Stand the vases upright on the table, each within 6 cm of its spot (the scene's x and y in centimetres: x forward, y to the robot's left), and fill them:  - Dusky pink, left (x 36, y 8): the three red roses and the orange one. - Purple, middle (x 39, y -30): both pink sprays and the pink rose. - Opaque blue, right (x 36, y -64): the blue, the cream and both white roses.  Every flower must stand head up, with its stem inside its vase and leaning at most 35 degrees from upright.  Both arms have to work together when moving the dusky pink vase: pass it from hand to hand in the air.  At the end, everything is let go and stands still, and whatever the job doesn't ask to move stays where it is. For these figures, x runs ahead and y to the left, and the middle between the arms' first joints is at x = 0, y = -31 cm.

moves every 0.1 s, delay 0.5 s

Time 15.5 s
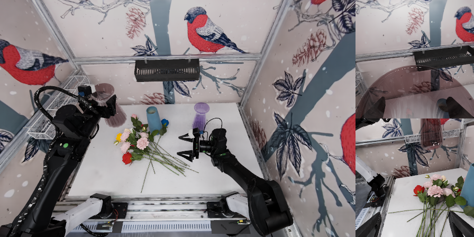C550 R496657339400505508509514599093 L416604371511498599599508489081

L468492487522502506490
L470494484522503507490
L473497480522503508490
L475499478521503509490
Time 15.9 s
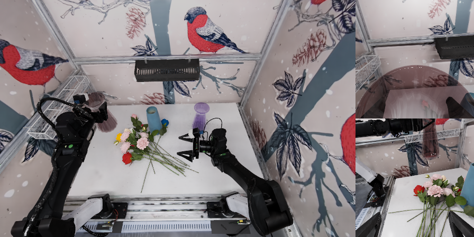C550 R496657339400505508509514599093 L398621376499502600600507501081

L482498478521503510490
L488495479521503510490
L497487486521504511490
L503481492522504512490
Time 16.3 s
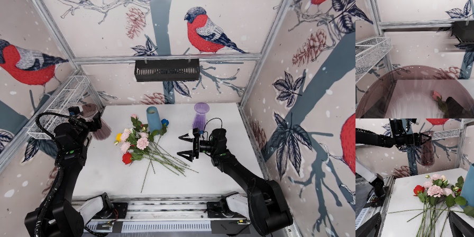C550 R496657340400505508509514599093 L382639374494505600600504506081

L506473496522504513490
L506470497522503513490
L505469497520503512490
L505470497518503511490
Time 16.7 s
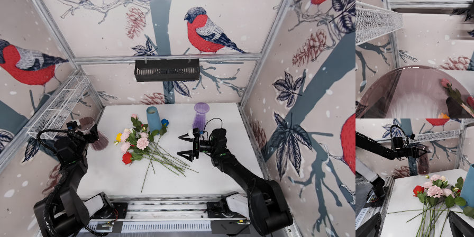C550 R496657340400505508509513599093 L373659369490508599600501510081

L504477497513502508490
L505485497509502505490
L504488497507502503490
L503494497505502502490
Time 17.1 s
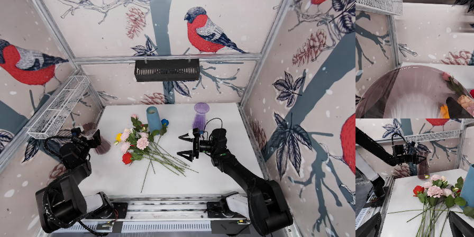C550 R496657340400504508509513599093 L372668369491508599600500509081

L503494497505502502514
L504494497505502502514
L504502496504502501513
L504514496501502500500
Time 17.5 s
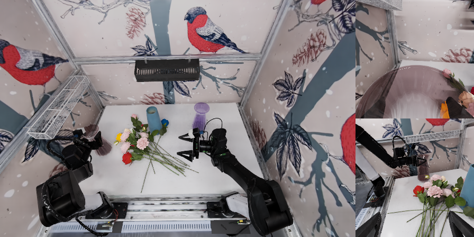C550 R496657340400504508509513599093 L372672369491509599600500509081

L504518496
L505514496
L505505495
L505503495
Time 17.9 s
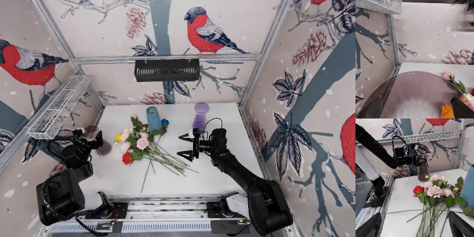C550 R496657340400504508509513599093 L372670369492505599600501508093

L504505495
L505506495
L504505496
L502503498
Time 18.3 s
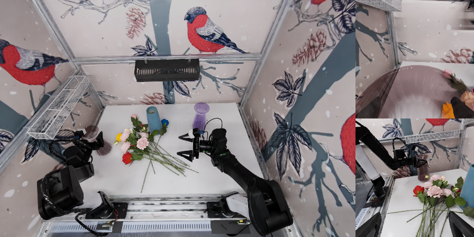C550 R496657340400505508509513599093 L372673369492506599600501508093

hold
hold
hold
L499502499
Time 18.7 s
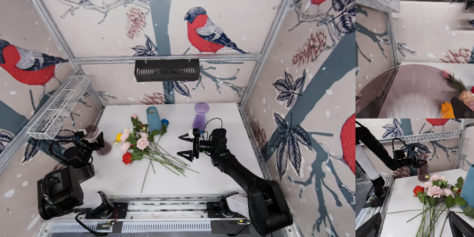C550 R496657340400504508509513599093 L373674368493505600600501507093

L499502500
hold
hold
hold
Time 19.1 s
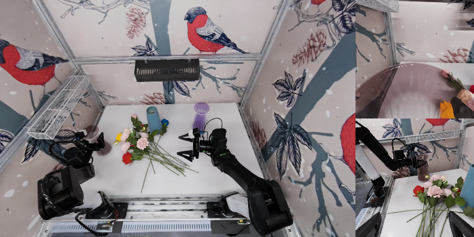C550 R496657340400504508509513599093 L373674368494505600600501506093

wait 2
R495505519499511496500 L503503488499502499500
R491509538498522493500 L507506477497503498500
R484513558497532488500 L510506462496504497500
R479511569498538485500 L513504456497505497500
R475507576500541483500 L510507453496504496500
R476507578501542482500 L508514454493503494500
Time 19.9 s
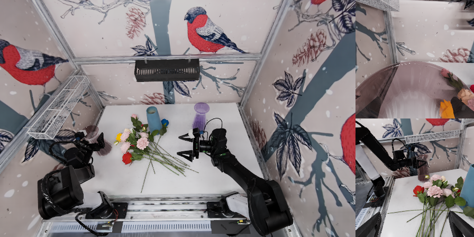C550 R496657340400505509509513599093 L373675368494505600600501506093

R478506574502542482500 L503516463490498493500
R481503568503541483500 L501517471488493493500
R479499560504533487500 L502518490485491493500
R475495556505525491500 L501518503482488494500
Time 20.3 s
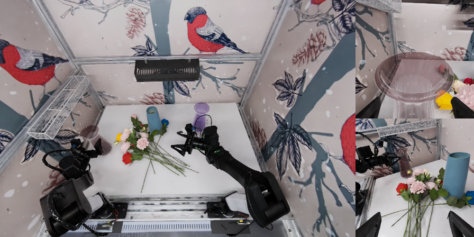C550 R489663353407517532535516592093 L374673356493505600600500507093

R477493546505515496500 L504510510486491497500
R478491535504508499500 L507501509491493501500
R486487519504504501500 L501500503494493502500
R490483510504502503500 L497497500497494503500
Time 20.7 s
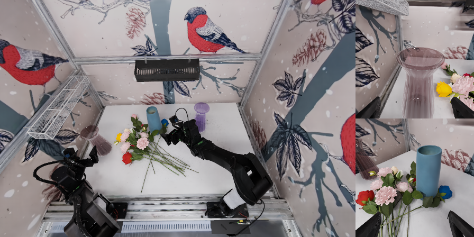C550 R477669375431535563569506572093 L374672343487507599599500513093

R494481504504501503500 L493495499498495503500
R494481503504500503500 L494494499499496503500
R494481503504500503500 L496493500499498502500
R494481503504500503500 L497492500
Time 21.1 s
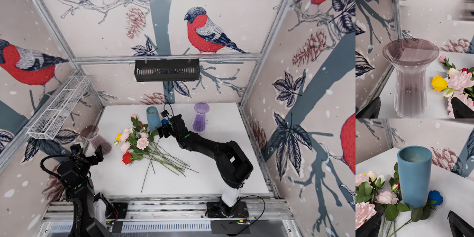C550 R471672386440539570576501565093 L378675347485518597599498515093

R494483503504500503500 L498493500
R496488501503500502500 L499497500
R498494501
R500495501
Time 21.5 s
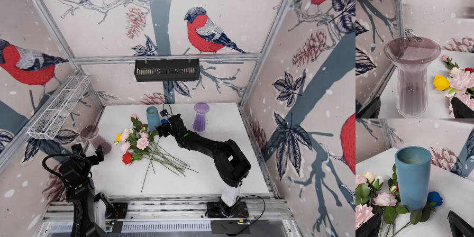C550 R470672387440539570577501564093 L377675346482519596598499519093

R500496501
R499496501
R499496501
R499496501
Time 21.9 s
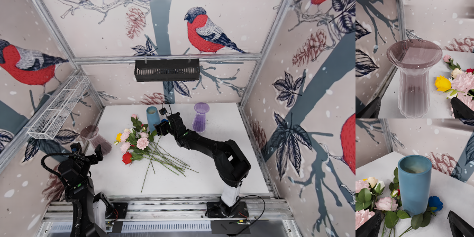C550 R469669387440536571577501564093 L377673346481520596598501520094

R500497501
hold
hold
hold
hold
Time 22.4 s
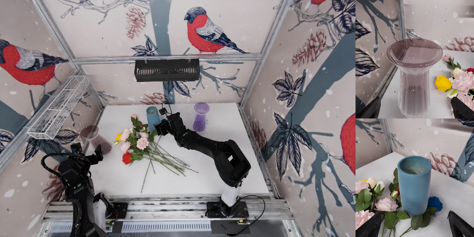C550 R469668387440535572577500564093 L377674346480520596598501520094

R493502508
R486505516
R478510525
R475518528
R475520527497500498500
R477519526497500498500
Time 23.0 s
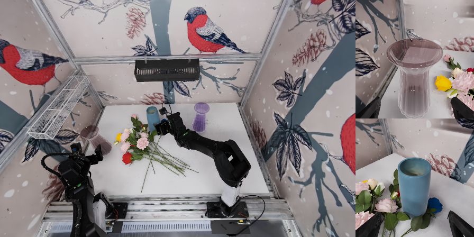C550 R469667388440534572577500564093 L377674346480520596598501520094

R480517522497500497500
R482519519496500497500
R485521516496500496500
R486521514496500496500
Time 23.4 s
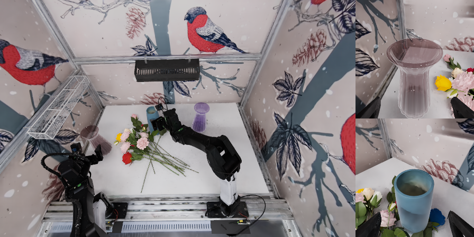C550 R462667396439532573577500564093 L377674346480520596598501520094

R492520508495500496500
R497519502495500496500
R500519498495500496500
R500518498496500496500
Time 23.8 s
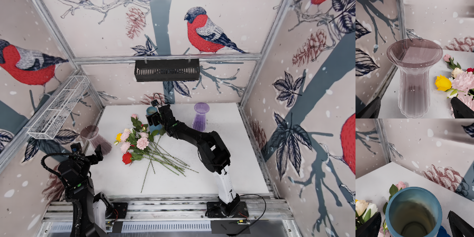C550 R455667405439529573577500564093 L377674346480520596598501520094

R500517498496500497500
R500517498496500497500
R500516498496500497500
R500514498497500497500
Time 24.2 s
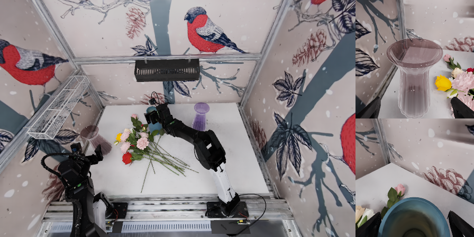C550 R452668408439530573577500564093 L377674346480520596598501520094

R500509499
R501504499
hold
hold
hold
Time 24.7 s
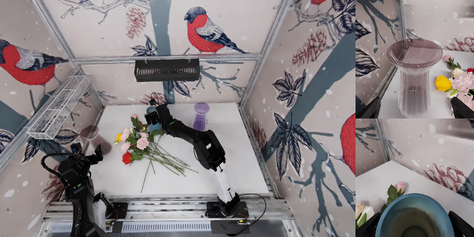C550 R452671408439532573577500564093 L377674346480520596598501520094

R501500500500500500469
R501500500500500500469
R501500500500500500483
R501500500500500500487
R500500500500499500487
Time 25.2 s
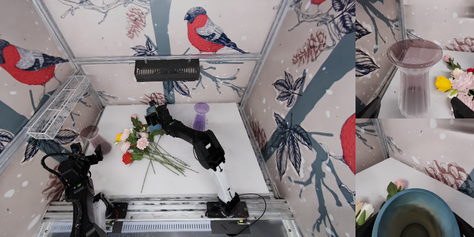C550 R452673408440534572577500564093 L377673346480520596598501520094

R500500500500499500487
R500499500
R500498500
R500487502503500503490
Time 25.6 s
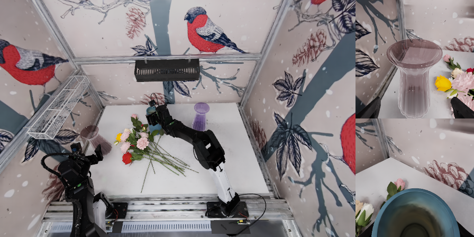C550 R452673408440534572577500564076 L377673346481520596598501520094

R498475503506500506490
R498461504510500508490
R498447504513500511490
R499430503513500511490
R500414502513500511490
R505394500513502512490
R509375497514503514490
R526365490517507519490
R541358482519510522490
R559368475519512522490
R568387473518513520490
R572412474515513516490
R573430480514513513490
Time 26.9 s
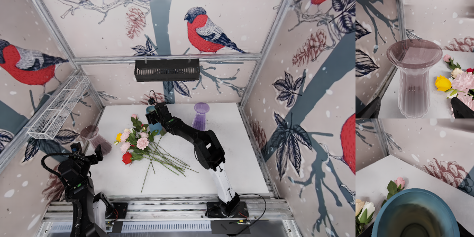C550 R452669407441539571577501563076 L377673346481520596598501520094

R571439481513513511490
R569440479513512511490
R568440478514511510490
R568442477514511510490
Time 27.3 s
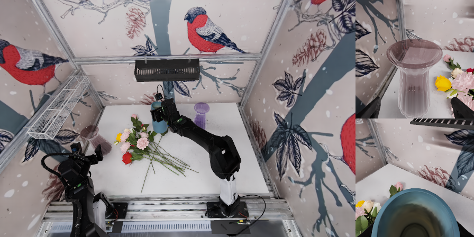C550 R467653398446534576582504557076 L377673346481520596598501520094

R568447480515511508490
R567453481514512507490
R566456483515512506490
R566457485515512505490
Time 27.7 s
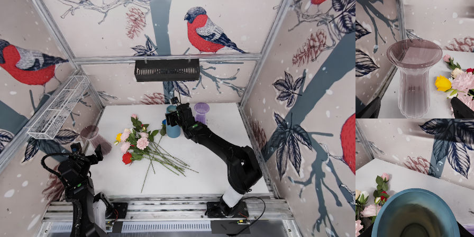C550 R489655391456539581589504546076 L377673346481520596598501520094

R567453488517513505490
R567450490519514504490
R567446491522514503490
R566445492523514501490
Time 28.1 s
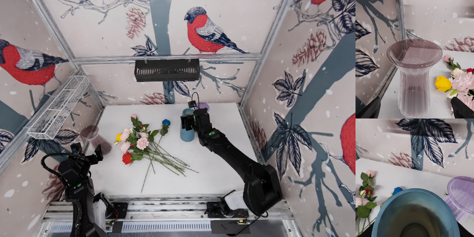C550 R512654384467540586594503534076 L377673346481520596598501520094

R564446493525514500490
R561446495527514499490
R544456497527510498490
R530463500527507498490
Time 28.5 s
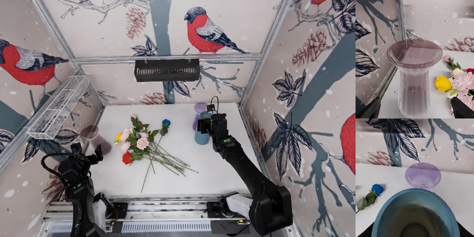C550 R535655380484539591599503517076 L377673346481520596598501520094

R513467503525502498490
R503467506525499498490
R499461508525498498490
R500459510525499498490
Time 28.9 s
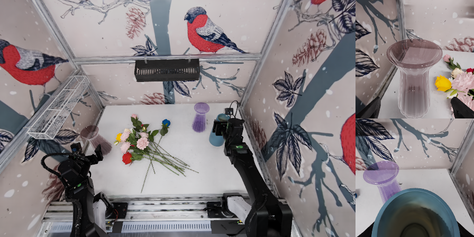C550 R560658376504536593600501495076 L377673346481520596598501520094

R501460511523499498490
R501463511521499498490
R501472508515499499490
R501480506510499499490
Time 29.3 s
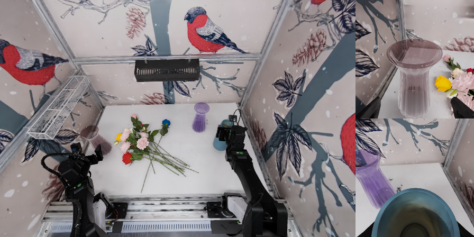C550 R563667375507536593600500493076 L377673346481520596598501520094

R501484504507499500490
R501494502504499500490
R501496501503499500518
R501498501502499500518
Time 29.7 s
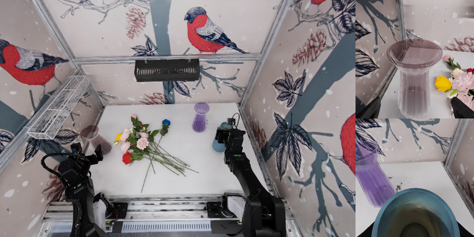C550 R563673375506536593600500493076 L377673346481520596598501520094

R500497501502499500515
R501497501
R501497501
R501497501
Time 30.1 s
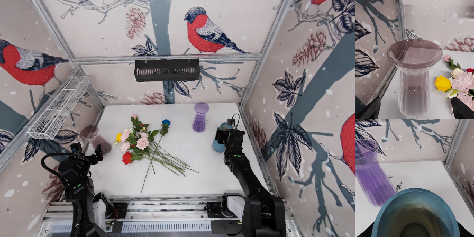C550 R563673375506535593600501493077 L377673346481520596598501520094

R501497501
R500497501
R500497501
R500497501
R500498501
hold
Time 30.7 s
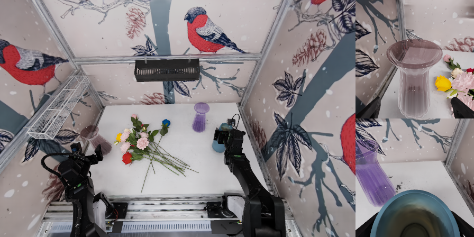C550 R563673375506535593600501494093 L377673346481520596598501520094

hold
hold
hold
R499504485497500500500 L517506497493507494500
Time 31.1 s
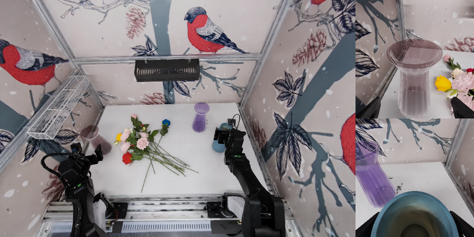C550 R563672375505534594600501494093 L377673346481520596598501520094

R498508469494500500500 L535513494487515488500
R497507452493501500500 L556508488481524483500
R497505443492501501500 L570504483479529480500
R496505442491502502500 L577500478476532479500
R495508442489503503500 L579500473474533478500
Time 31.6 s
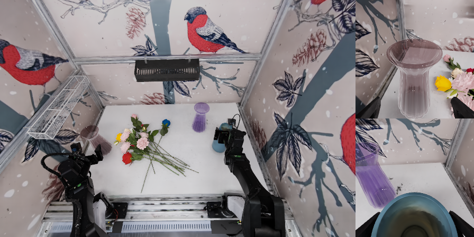C550 R563672375505534594600501494093 L377674346481520596598501519094

R482511459484502507486 L577500470473533479500
R469513475479501510486 L574498468472533480500
R451517497474500511477 L567497469474531482500
R444517509474502510484 L559495470476529485500
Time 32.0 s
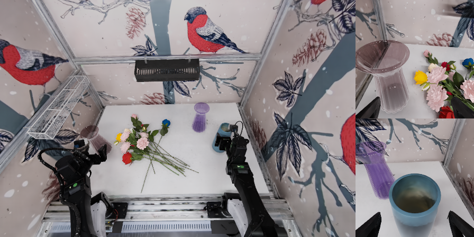C550 R562669362505532595600500494093 L391668345504529596600492498094

R441527512473505507478 L545498475480523488500
R444533511474508505486 L535499479484518491500
R444530510475510503481 L521503485488511494500
R443523510477511502488 L512504489492506497500
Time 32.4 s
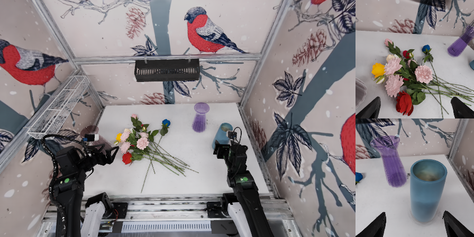C550 R553668352498541591600506499076 L414660340541542581591473468094

R440510512479511501484 L506505492494503498500
R439504512480511499490 L504505493495502498500
R441495511481510499487 L503505494495502498500
R443491509482510498492 L503505494495502498500
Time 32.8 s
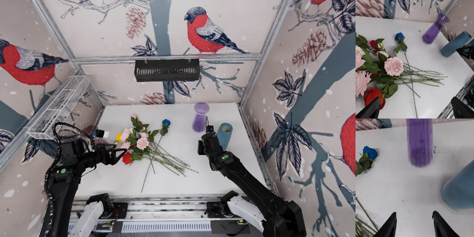C550 R529680356490568573599511503049 L427657335562547562578459453094

R448489503482509497495 L504505494495502498500
R450489497482507497500 L503504495496502499500
R457493489481506496500 L502503496
R463496484481506496500 L502501497
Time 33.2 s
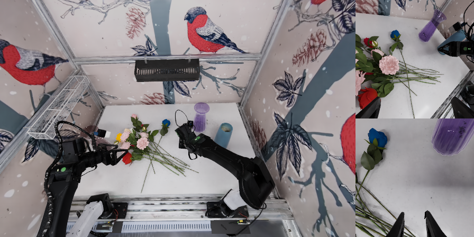C550 R505685363491582557599513497029 L429657335564548560577458452094

R470502477480506495500 L501501499
R475506472479506494500
R480517467479506493500
R484526464479506492500
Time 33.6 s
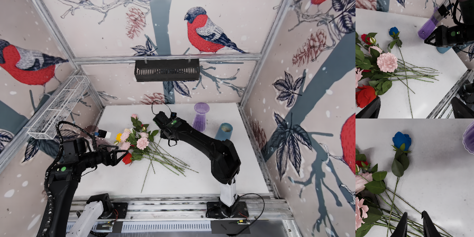C550 R481680371490587548598517490023 L429658333565549558576455453094

R492540467481504490500
R497548475484503489500
R510548479486502487500
R515539485490502489500
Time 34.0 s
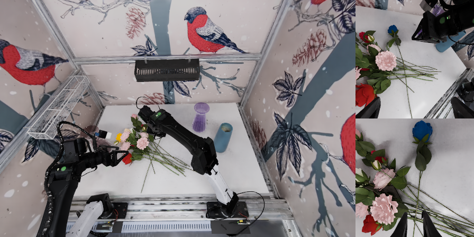C550 R464678372488592538597520484023 L429658333566549557575454453094

R515522487494501491500
R511505490497501495500
R503481497
R504477497
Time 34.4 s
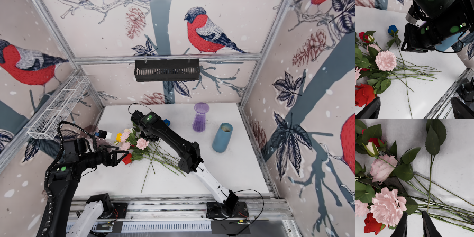C550 R456689368491596526597515479023 L429658333566549557575454452094

R506477495
R507477494
R508480494
R507485494
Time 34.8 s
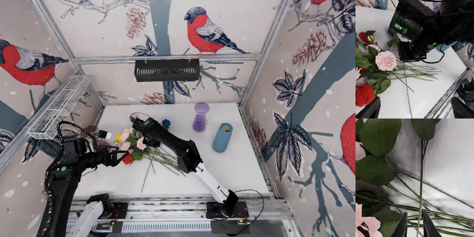C550 R459703365500598517597504478023 L429658333566549557575454452094

R506493495
R505501496
R503505497
R501505499
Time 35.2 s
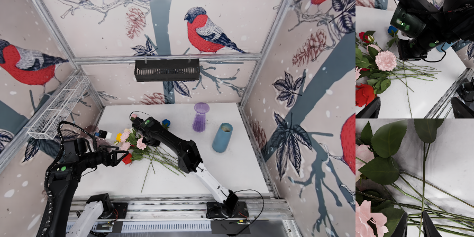C550 R458700365498598519597506477023 L429658333566549557575454452094

R501505500
R500505500
R500505501
R500505501
